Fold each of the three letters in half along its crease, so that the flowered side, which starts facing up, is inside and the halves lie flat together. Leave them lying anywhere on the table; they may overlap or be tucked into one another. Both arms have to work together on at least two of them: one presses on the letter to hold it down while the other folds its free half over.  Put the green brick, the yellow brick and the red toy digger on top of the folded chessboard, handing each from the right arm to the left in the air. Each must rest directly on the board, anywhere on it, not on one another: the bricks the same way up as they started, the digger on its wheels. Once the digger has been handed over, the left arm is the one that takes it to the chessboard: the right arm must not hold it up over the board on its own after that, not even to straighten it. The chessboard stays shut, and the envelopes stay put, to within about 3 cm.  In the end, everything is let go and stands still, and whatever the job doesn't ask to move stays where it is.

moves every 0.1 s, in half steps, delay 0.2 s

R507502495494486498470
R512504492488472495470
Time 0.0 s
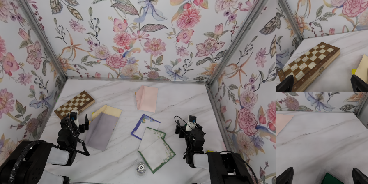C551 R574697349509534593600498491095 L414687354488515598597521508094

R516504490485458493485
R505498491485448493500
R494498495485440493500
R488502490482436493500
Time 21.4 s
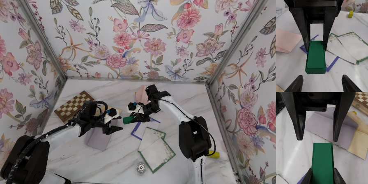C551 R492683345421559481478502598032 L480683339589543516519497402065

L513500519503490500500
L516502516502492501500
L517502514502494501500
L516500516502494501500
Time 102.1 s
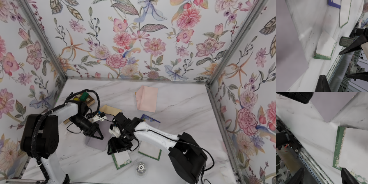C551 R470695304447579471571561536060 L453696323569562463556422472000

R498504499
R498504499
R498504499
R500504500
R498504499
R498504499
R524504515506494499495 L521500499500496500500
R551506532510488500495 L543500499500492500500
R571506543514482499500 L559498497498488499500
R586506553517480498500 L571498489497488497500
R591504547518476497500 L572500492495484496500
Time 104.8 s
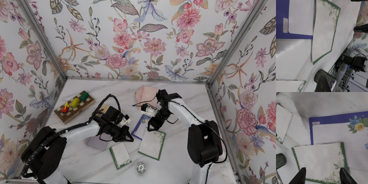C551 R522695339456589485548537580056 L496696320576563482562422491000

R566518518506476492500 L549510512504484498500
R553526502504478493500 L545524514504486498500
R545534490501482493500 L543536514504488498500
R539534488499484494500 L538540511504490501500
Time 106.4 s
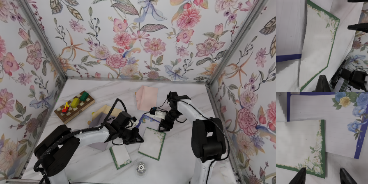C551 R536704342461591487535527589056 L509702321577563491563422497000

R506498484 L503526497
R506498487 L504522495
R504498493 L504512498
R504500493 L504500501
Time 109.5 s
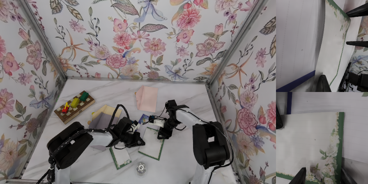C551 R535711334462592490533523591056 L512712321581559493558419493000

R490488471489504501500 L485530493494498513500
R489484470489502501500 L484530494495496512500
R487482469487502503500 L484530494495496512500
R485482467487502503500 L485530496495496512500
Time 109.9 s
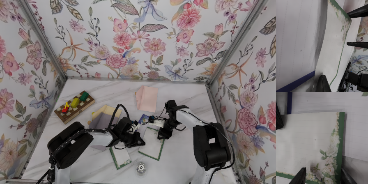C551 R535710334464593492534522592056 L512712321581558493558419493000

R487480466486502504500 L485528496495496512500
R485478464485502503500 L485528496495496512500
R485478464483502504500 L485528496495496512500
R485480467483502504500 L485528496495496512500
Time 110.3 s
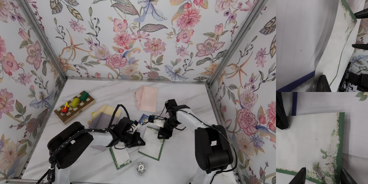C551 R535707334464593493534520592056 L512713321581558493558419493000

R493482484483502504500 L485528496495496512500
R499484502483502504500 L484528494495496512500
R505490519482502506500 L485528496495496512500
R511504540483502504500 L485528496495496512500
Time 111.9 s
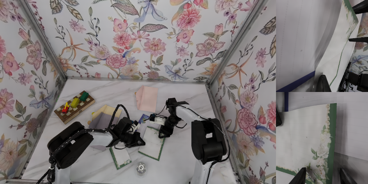C551 R537711335464592484534529589056 L512713321581558493558419493000

R481502476496504505500 L484528494495496512500
R482498480496504505500 L484528494495496512500
R483490483496506505500 L484528494495496512500
R484484479495504503500 L484528494495496512500
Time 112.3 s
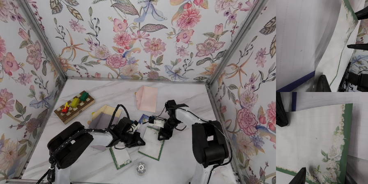C551 R535711332463592484533529590056 L512713321581558493558419493000

R482476475495502503500 L484528494495496512500
R482472472492502504500 L484528494495496512500
R486472473488504505500 L484528494495496512500
R489472478488506505500 L484528494495496512500
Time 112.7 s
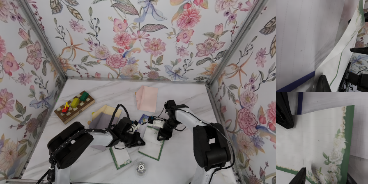C551 R534708331463592486533527591056 L512713321581558493558419493000

R490474484486506507500 L484528494495496512500
R488474490488506508500 L485528496495496512500
R487472494487506510500 L484528494495496512500
R485472496487506510500 L484528494495496512500
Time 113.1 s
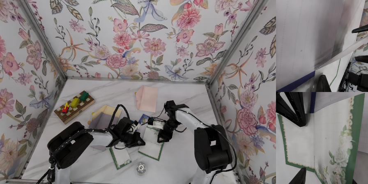C551 R533705327463591481533532589056 L512713321581558493558419493000

R488476498481508513500 L484528494495496512500
R490482500474512515500 L484528494495496512500
R491490498466514516500 L484528494495496512500
R497498497462514518500 L484528494495496512500
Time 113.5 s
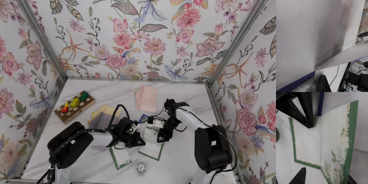C551 R532701326460589477532537587056 L512713321581558493558419493000

R497500495469512513500 L484528494495496512500
R495498496478508511500 L484528494495498512500
R493496496488504508500 L484528494495496512500
R493500502492504506500 L484528494495496512500
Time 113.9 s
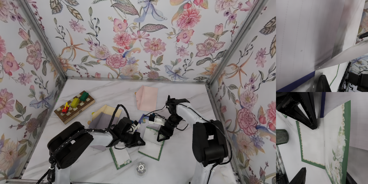C551 R532701326455584469534549580056 L512713321581558493558419493000

R495504503493504505500 L484528494495496512500
R495504503493504505500 L484528494495498512500
R496504505493504505500 L484528494495496512500
R499504504 L484528494495496512500
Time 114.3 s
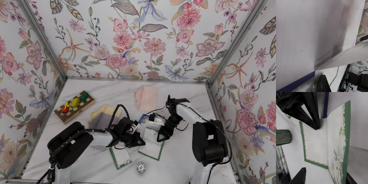C551 R531700325453582466534552578056 L512713321581558493558419493000

L484528494495496512500
L484528494495498512500
L484528494495496512500
L484528494495496512500
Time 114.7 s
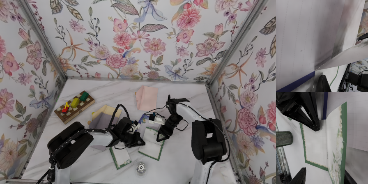C551 R531701325451580465534554577056 L512713321581558493558419493000

L484528494495498512500
L484528494495498512500
R500500500501498498460 L484498494495496512500
R500500500501498498460 L484468494495496512500
R500500500501500498464 L484468494495498512500
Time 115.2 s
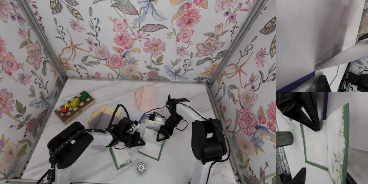C551 R531700325451580465534555576046 L512713321581558493558419493000

R500500500501500498484 L485444496495498509500
L493420499
L493408505
L498394509505502491500
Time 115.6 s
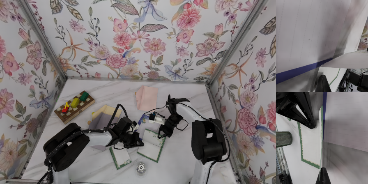C551 R531701326451580466535554577000 L509712319576565492565424498000

L504384514510504485500
L504382517512506482500
R501478498 L514390517512506482500
R501458498 L525398510514508480500
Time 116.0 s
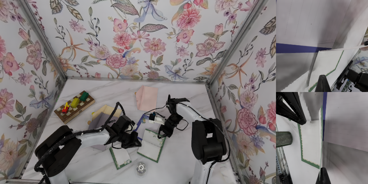C551 R531700326451580466535554577000 L506707317572569490569428501000

R505438497 L546412501512512479500
R510424498502504501500 L562420491512516479500
R537440481503516500500 L573424487512516479500
R562460468502526501500 L575434487511516480500
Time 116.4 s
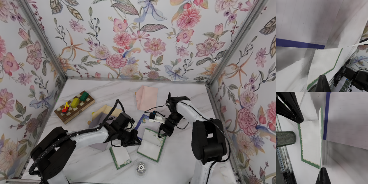C551 R531696326452580465535555576000 L507702317571569489570428500000

R564480467500528500500 L560448493508510484500
R564494467500530500500 L558452496506510484500
R562504468500530500500 L558448496507510482500
R558506470503528500500 L561444498508510481500
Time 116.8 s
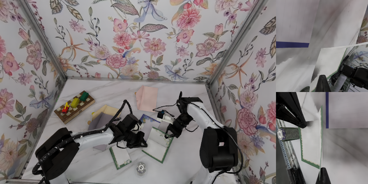C551 R540690322448580471544555572000 L514700313571568485568427494000

R567506478506532499500 L562446494508510481500
R567506478508532499500 L562448494505510481500
R562508478507526498500 L559448497505508481500
R541520487507516498500 L554464500505506481500
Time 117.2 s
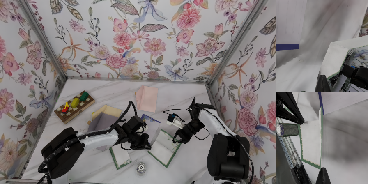C551 R549691316444579477553556563000 L519701311571569483568428492000

R524530496508506499500 L546476504507506479500
R513536497507502498500 L543480507507504479500
R510532503507500498500 L539478509508504478500
R508526506508500496500 L536472509508504478500
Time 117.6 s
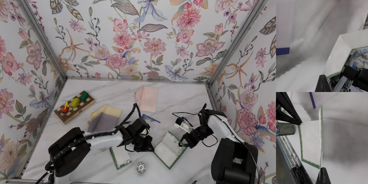C551 R557694312441579485561557555000 L524704309569569480569428491000

R508524506507498498500 L534470510508504478500
R506524502 L529472509507504479500
R506524502 L526474506505504481500
R506524502 L527474504505504481500
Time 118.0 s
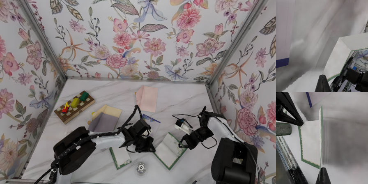C551 R557696312441580486562555556000 L525708309570569481568427490000

R506524502 L527472504507504482500
R506522502 L527470504507504482500
R504518501 L526464506505504481500
R504516501 L526460506505504481500
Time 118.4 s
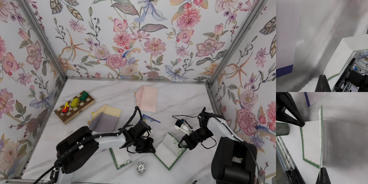C551 R557698313441580487562555556000 L526711309570569481568428490000

R503514500 L523458506505504481500
R504514498 L523456506505504481500
R504512498 L522456505505504481500
R504512498 L522456505505504481500
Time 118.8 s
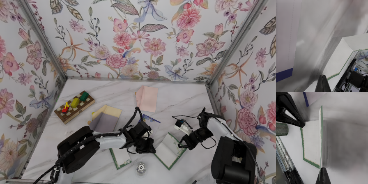C551 R557699313441580487562555557000 L526712309570569481568427490000

R504510498 L520458504504504483500
R503506500 L516464500503504487500
R503504500 L510468500502504491500
L507474501501502493500
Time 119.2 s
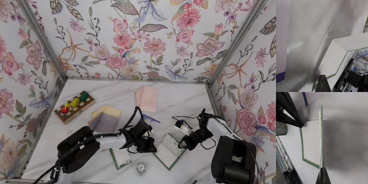C551 R557700313441580487561555557000 L528710310573566482565425488000

L506476502
L506480502
L503488503
L503496503
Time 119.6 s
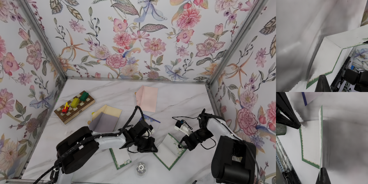C551 R558700313441580487561554557000 L529707309575563481562423488000

hold
hold
R500498500500500500540 L503520505
R500500500500500500540 L506540508
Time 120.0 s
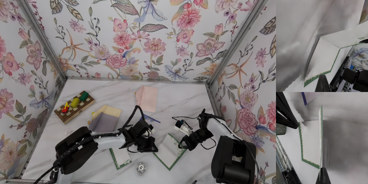C551 R558700313441580487561554557000 L529706309575563481562422487000

R497498497500500500540 L508560509
R494496495499500502521 L508584506
R483488486497500503513 L503576503498500506500
R474478478496500505500 L500552500
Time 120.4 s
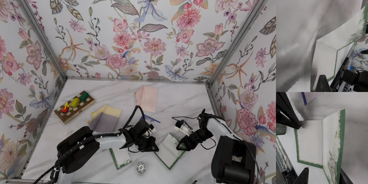C551 R558701313441580487561554557052 L530708310577562482560421486000

R465472471494502508500 L499530502
R459464468494502508500 L494532501
R456462466494504511500 L494532501498498506500
R453464466493504512500 L496534499498498506500
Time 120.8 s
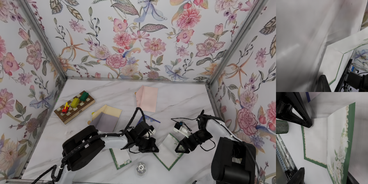C551 R556700310441579485561556556060 L531712311577561482560421486000

R451470465493504512500 L494530498498498506500
R451476465494504511500 L491530498498498509500
R453484466495506509500 L488530498498498509500
R455488470496506507500 L487528497497498510500
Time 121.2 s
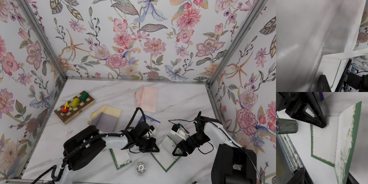C551 R550697304439577482559559555060 L532713311578560482558420486000

R461492481499506507500 L485498496497498510500
R469492490503506505500 L485468496497498510500
R477492499503506505500 L487458497498498509500
R482492503505506504500 L466440503499498507500
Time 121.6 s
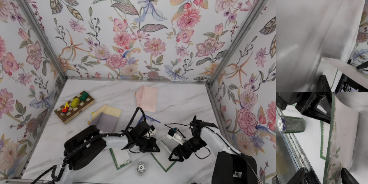C551 R545697298438575479558562553060 L532713311578560481558420486000

R483492504505504504500 L448420506
R483492504505504504500 L455420507
R483492504506502505500 L446412515505502491500
R485492503506502505500 L440414516505504488500
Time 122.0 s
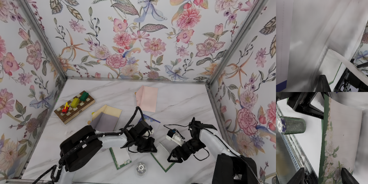C551 R544698298438576480559562552060 L528712310573566480565425489000

R485492503505502507500 L443422510505506488500
R482494500505504507500 L451422506504508485500
R478500498505504504500 L460424501506510484500
R474512494505502504500 L475434495504510485500
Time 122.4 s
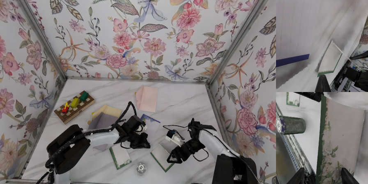C551 R543699297438576480558562552060 L518706314572568483567427491000

R471520494506502505500 L488442495504508485500
R476528498506504505500 L498446493506508484500
R479532503506504505500 L502448494506508484500
R483526512509504505500 L504446495506506484500
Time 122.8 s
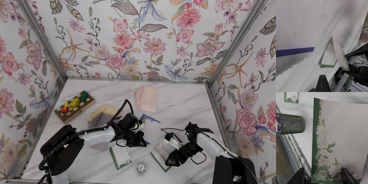C551 R541703294438575478558563552060 L513703315571568482567427491000

R484522516508504506500 L505446497506506484500
R486520517506504505500 L504450498507504485500
R487518515506504505500 L503466500505504488500
R490518512505502504500 L502484501502502494500
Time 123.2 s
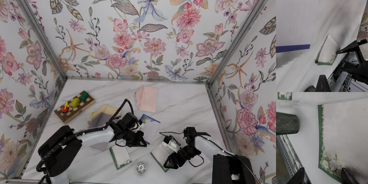C551 R540707293438576480559562552060 L513701314572566481566425490000

R493520512
R495520509 L503502503
R498520509507498498500 L503502503
R500496510507498495500 L503502503
